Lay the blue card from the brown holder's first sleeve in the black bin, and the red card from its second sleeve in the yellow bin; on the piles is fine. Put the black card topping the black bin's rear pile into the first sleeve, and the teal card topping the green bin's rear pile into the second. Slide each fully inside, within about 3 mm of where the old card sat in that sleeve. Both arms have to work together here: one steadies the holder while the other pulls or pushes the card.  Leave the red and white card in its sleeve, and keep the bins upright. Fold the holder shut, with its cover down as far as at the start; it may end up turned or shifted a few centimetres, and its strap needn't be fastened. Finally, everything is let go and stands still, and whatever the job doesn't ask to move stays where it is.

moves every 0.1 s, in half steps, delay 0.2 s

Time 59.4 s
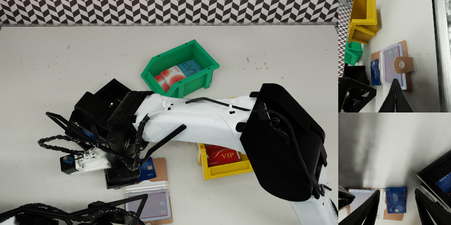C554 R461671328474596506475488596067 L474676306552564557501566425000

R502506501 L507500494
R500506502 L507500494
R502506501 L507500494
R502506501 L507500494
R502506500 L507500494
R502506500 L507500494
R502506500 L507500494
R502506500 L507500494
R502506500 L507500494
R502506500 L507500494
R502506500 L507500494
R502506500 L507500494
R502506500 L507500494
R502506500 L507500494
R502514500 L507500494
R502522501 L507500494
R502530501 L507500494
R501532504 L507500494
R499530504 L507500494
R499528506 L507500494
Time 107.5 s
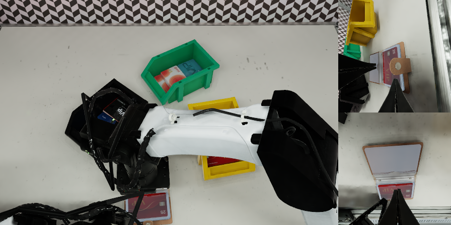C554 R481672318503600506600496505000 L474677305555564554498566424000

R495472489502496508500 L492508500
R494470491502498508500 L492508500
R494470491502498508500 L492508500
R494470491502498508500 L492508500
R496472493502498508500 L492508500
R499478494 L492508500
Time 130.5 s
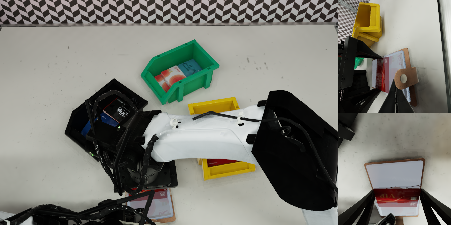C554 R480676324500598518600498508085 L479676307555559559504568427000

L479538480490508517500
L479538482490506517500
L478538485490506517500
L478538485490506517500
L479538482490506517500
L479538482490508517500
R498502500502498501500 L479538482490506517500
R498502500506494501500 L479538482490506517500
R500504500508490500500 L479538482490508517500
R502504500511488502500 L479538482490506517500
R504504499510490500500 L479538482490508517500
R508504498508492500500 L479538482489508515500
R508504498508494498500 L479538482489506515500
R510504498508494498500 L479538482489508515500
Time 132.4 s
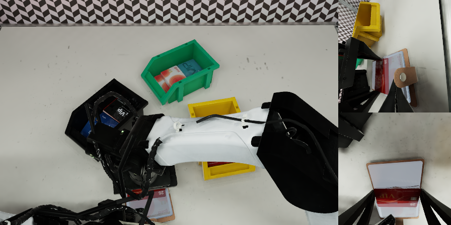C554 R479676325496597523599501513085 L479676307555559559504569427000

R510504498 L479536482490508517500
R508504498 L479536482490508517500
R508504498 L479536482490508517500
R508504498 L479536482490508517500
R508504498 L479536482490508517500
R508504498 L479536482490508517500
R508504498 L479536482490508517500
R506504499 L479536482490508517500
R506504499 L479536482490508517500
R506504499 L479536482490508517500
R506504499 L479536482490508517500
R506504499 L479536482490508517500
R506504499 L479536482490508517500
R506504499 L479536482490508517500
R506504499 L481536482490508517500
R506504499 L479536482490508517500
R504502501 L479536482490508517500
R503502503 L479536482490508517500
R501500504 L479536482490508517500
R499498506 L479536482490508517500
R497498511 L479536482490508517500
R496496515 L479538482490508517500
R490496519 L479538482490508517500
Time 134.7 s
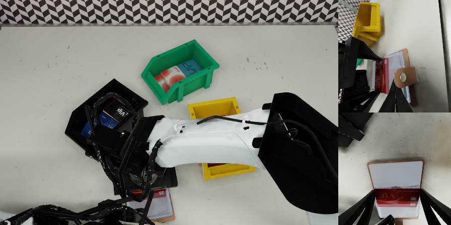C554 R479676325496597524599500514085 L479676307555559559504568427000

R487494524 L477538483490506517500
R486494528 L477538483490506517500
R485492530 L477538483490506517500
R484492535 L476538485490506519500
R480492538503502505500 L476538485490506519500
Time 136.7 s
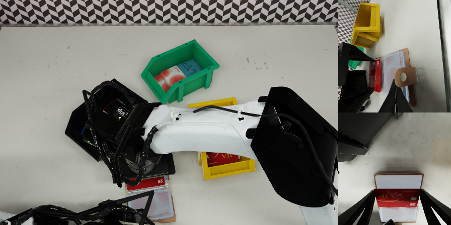C554 R478674331498597525599498515085 L479676307556559558505568427000

R499502494 L476536485492506518500
R499502496 L476536485492506518500
L476536485492506518500
L476536485492506518500
L476536485492506518500
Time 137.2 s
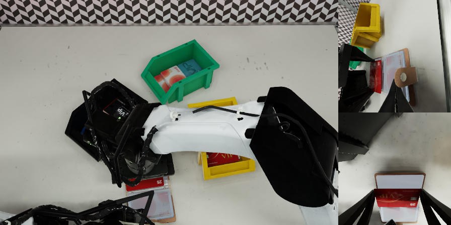C554 R478675331497597524599499515085 L479676307556559558505568427000

L476536485492506518500
R504478499 L475528490492502518500
R506456501 L475520492492498518500
R511438502500488498500 L476510494492494516500
R517428502500476498500 L475504498492490516500
R525422500497464497500 L475498500495492514500
R527414502497456497500 L477492499497494511500
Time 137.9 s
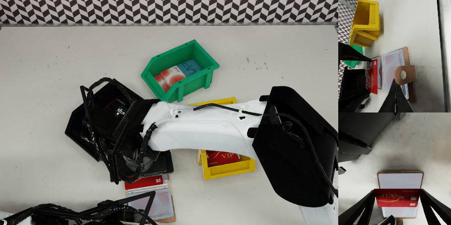C554 R478672330498597523599499516085 L478676307553562558504566425000

R524410505498452499500 L480486501498496509500
R525412502500448498500 L484480502
R531420499497446497500 L490474502
R535426500497446497500 L497468503
R538436505497446497500 L500464500
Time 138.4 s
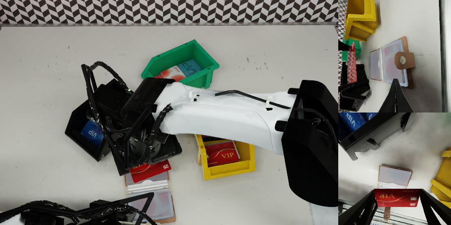C554 R481661332495598519592497538085 L473676306547567557501565424000

R543444506497446497500 L499464496501500494500
R545448508498446499500 L496464493501498494500
R545450508498444499500 L496464491501498494500
R545452506498444499500 L494464491502498493500
R546456503498444499500 L493462496502496493500
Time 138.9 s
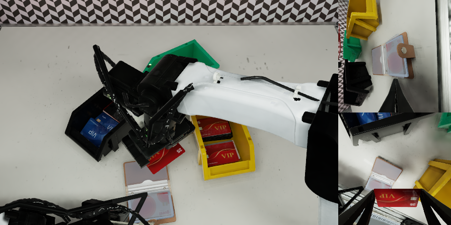C554 R488654335494599514578496562085 L470674305547568556499564423000

R546458503498444499500 L493462496502496493500
R546456503498444499500 L491462498502494493500
R548460503498442499500 L491460496504494493500
R548464503498442499500 L491460496504494493500
R548468505498442500500 L496464501504494493500
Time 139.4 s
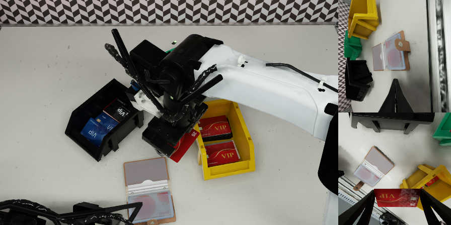C554 R496650339493599510557496582085 L467671303548568555499564423000

R550472504498444500500 L501468506502494493500
R552478502498444500500 L506472507502494493500
R553484499496442499500 L510472506502494493500
R555488497495442497500 L514470505504496491500
R553490497493442498500 L514468507503496489500
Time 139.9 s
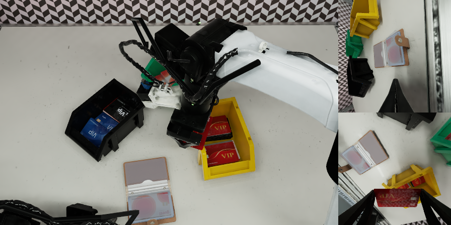C554 R504648343493600506531496595085 L464670302547568556499564423000

R554492495493442498500 L514474505504496491500
R552494494493444498500 L509484504502498493500
R538494489494456499500 L504492501
R529498485496464501500
R520502483496470501500
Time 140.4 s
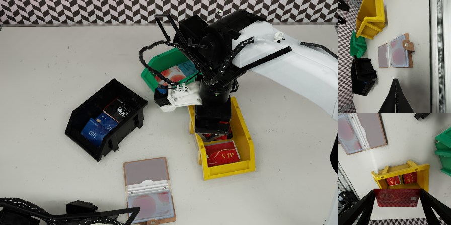C554 R514649347495600502504498600085 L466666303548566558503565424000

R519506483496474501500
R514502490499478504500
R515502492499480504500
R513502493499482504500
R510502491499482504500
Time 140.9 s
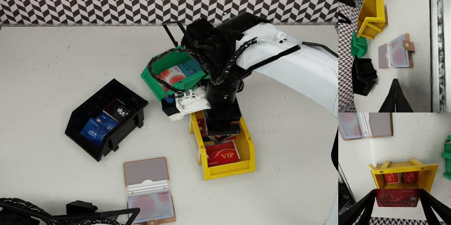C554 R517653347497600499489500599085 L466666302549565558503565424000

R508500490499486504500
R507496488499488504500
R505492488499492504500
R503490489499494504500
R503490487497494505500
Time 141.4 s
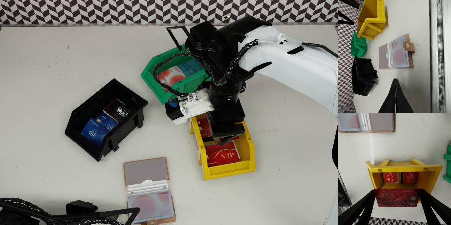C554 R519654348497600499483500599085 L466666302549565558503565424000

R505490486497494505500
R505490486
R503490489
R501492494
R502498493
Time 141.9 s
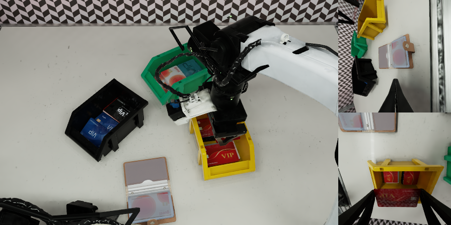C554 R519654347495600499481500598085 L466666302549565558503565424000

R503500495
hold
hold
hold
hold
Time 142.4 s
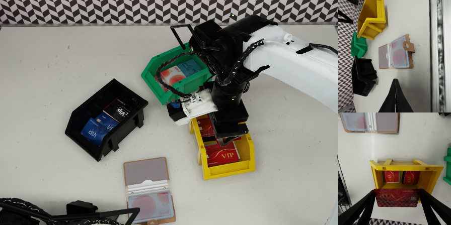C554 R519653346495600498480501598085 L466666302549565558503565424000

hold
R500528502
R501554504
R499552506
R493550514
R491548521507500502500
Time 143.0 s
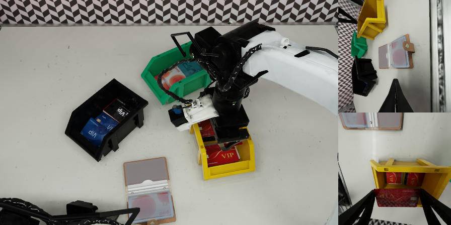C554 R521657345497600496480504598085 L466666302549565558503565424000

R492554516
R494548516
R492544516
R493544514
R495542512
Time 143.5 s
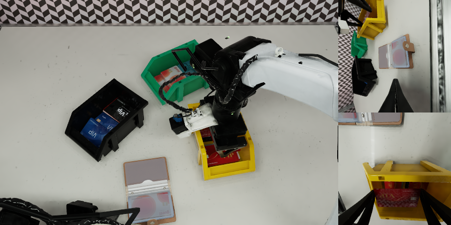C554 R520664345495600497480502598085 L466666302549565558503565424000

R497536511
R497534511
R496534509
R498538507
R498538507
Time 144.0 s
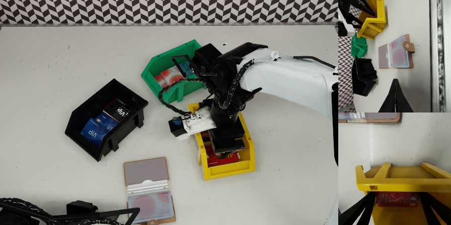C554 R520667346495600499481500598085 L466666302549565558503565424000

R498534507
R498526507
R498522507
R499522504
R499522504
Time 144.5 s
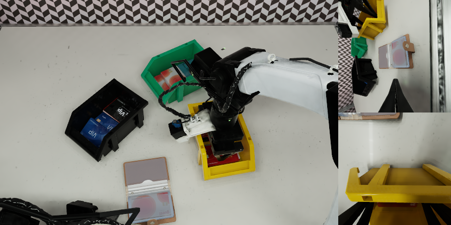C554 R520670346495600499481500598085 L466666302549565558503565424000

R499522504
R499518504
R500510502
R500504502
hold
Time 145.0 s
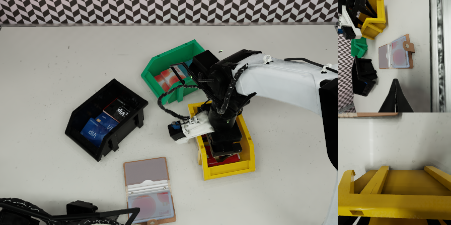C554 R520672347495600498480501598085 L466666302549565558503565424000

hold
hold
hold
R502500500500500500514
R502500500500500500510
R502500500500500500507
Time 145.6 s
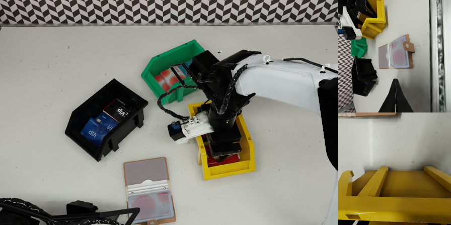C554 R520673347495600498480501598086 L466666302549565558503565424000

hold
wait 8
R501472496
R502448491
R502420491500502500460
R497394497504502501460
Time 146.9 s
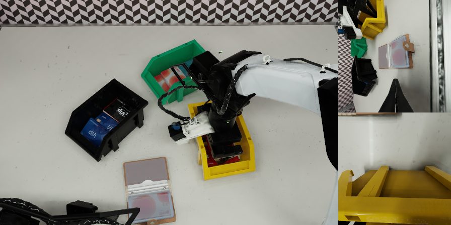C554 R520673346496600497480502598093 L466666302549565558503565424000

R493372506505502503460
R495366505500502500460
R494400516499516502460
R491438523497528505474
R490478527493540506492
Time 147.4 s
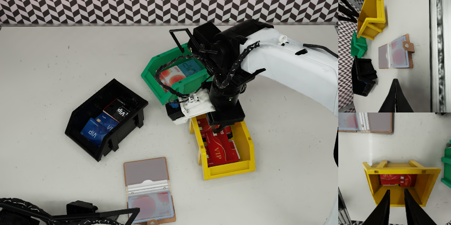C554 R518653350493600502481497598017 L466666302549565558503565424000

R480492538494548510500
R470488546497550515500
R465482552500552518500
R462478556503554520500
R461480561505554519500
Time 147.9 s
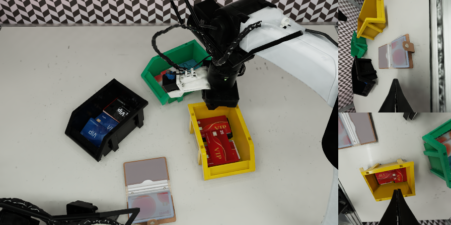C554 R516648358490599504503496600000 L466666302549565558503565424000

R461486569505554519500
R463490577505554521500
R468496588505554521500
R473500593505552521500
R477498574504540517500
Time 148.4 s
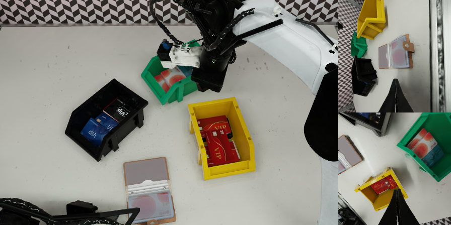C554 R511646370485598511533494594000 L466666302549565558503565424000

R477500574504538517500
R476500578506540517500
R475498566506532517500
R478502571506536517500
R480502579506540517500
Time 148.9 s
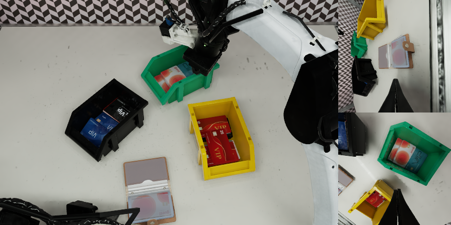C554 R509648385482597519556494583000 L466666302549565558503565424000

R480498571506534515500
R485506565503534514500
R491508556501534512500
R489508558503534512500
R493506539502526508500
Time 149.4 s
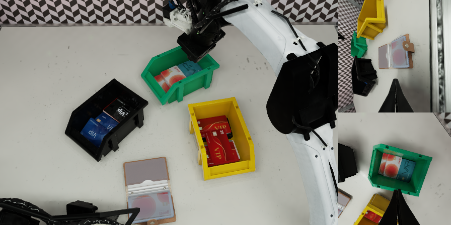C554 R507649398479594526571496571000 L466666302549565558503565424000

R501516522499522506500
R505520513499520506500
R506522515502520508500
R503500522508518508500
R499472529517516510500
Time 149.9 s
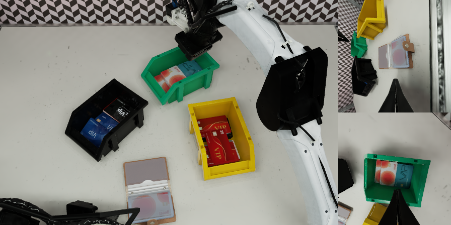C554 R507656402481595525579500561000 L466666302549565558503565424000

R495456532521514511500
R496460528519514512500
R498462527519514510500
R498460525517512510500
R495456524516510508500
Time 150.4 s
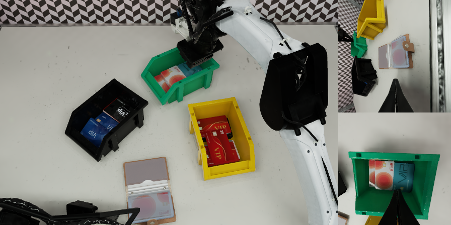C554 R508662403482595525583501555000 L466666302549565558503565424000

R495452520516506508500
R494450518514506509500
R494450516514506507500
R494452516514506507500
R494454516514504507500
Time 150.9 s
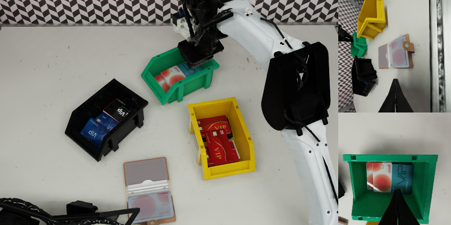C554 R509663404482595527585501553000 L466666302549565558503565424000

R495464512512502505500
R496482507505500503500
hold
R500514498
R501516498
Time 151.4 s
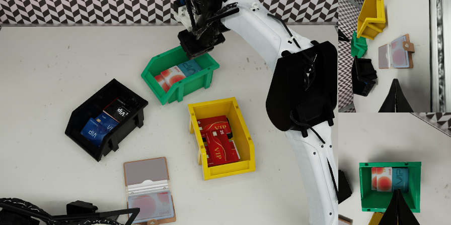C554 R508655406479591534586501552000 L466666302549565558503565424000

R501518496
R501518496
R501516498
R500516498
R500516498
R500516500
R500512498
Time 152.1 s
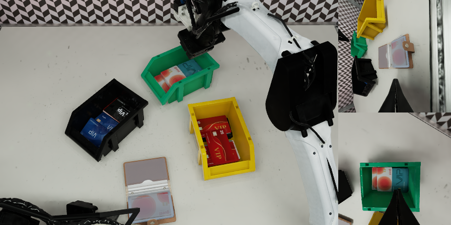C554 R508655406479592534586501552000 L466666302549565558503565424000

R500508500
hold
hold
hold
hold
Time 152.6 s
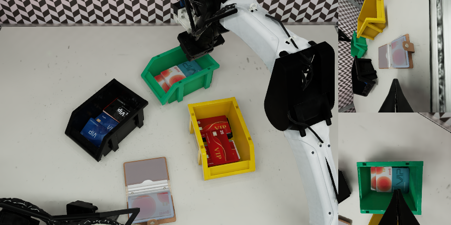C554 R508657406479592533586501552000 L466666302549565558503565424000

R506516507497504497500
R513534511493506496500
R518550516488508493500
R524558513486510491500
R522542505488508493500
R516530496488506493500
R509518494490504494500
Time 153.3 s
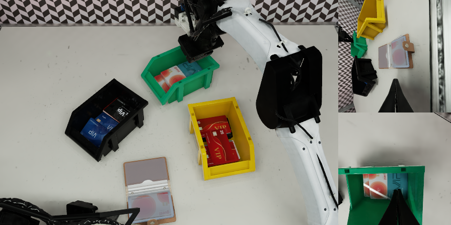C554 R510664410482594529587501549000 L466666302549565558503565424000

R505518497492504494500
R508528492488504493500
R508526490490502494500
R507524488490502494500
R510522483491502496500
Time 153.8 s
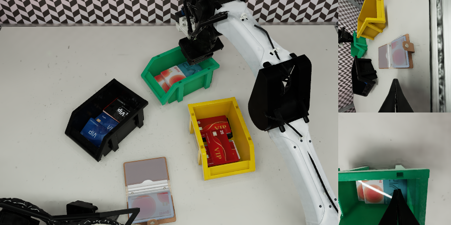C554 R510668411485595526587501549000 L466666302549565558503565424000

R506514492
R505516495
R504502499
R504508499
R504508499
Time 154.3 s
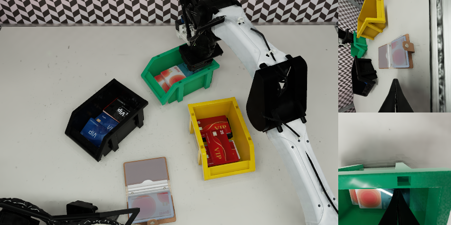C554 R511673409487597522587501548000 L466666302549565558503565424000

R502506500
R504506499
R504506499
R504506499
R504506499
R503506497
R503506497
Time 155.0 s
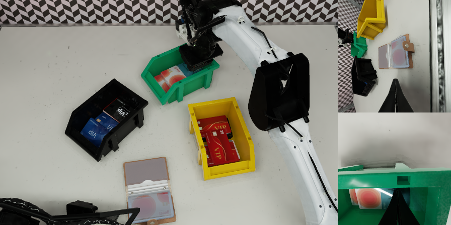C554 R511673409486596523587501548000 L466666302549565558503565424000

R494506493
R487506489
R480506484
R480506484
R475506481
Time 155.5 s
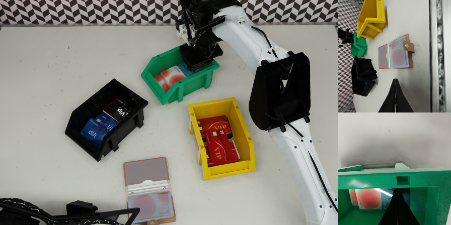C554 R511673409486596523588501548000 L466666302549565558503565424000

R470506478
R468508477
R465508474
R469508473
R473506472494498499500
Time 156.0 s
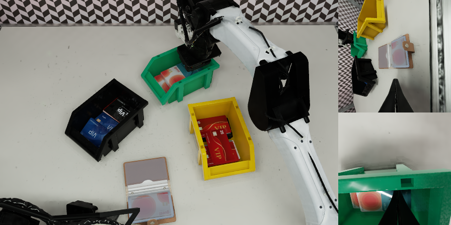C554 R510673410488596525589499546000 L466666302549565558503565424000

R477508473494498499500
R477508473492496500500
R479508472492496500500
R479506472492496500500
R477506475492496500500
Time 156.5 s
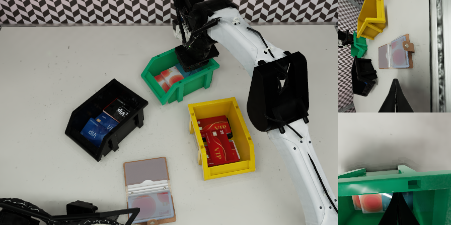C554 R509673410489596526589498545000 L466666302549565558503565424000

R478506477492496502500
R482506478492496502500
R490506484494498501500
R500506490
R502506493
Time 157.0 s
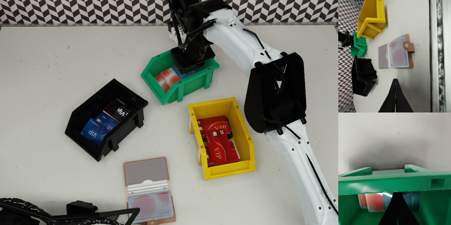C554 R506673408488596525588499547000 L466666302549565558503565424000

R502506493
R505506495
R505506495
R505506495
R505504495
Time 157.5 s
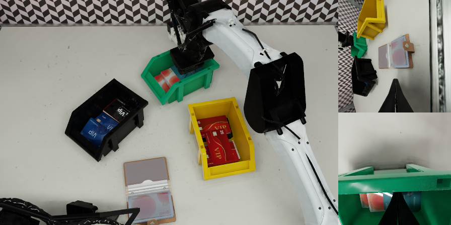C554 R505673407487596525588500547000 L466666302549565558503565424000

R507492494
R508478490500500500500
R510466489
R512454489
R510456498504500499540
